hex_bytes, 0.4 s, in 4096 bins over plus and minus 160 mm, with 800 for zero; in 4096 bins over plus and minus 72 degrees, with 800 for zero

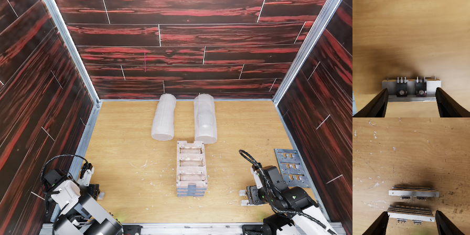R 325 810 254, -5 92 39, 99 -1 14, 62. L -380 848 266, 2 95 31, 100 -1 -3, 61. Camera 890, 0 78 63, 100 1 0

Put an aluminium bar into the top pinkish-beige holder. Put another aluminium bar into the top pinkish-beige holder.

79080F88C7FE7E87F74CC8008008008008008004E4
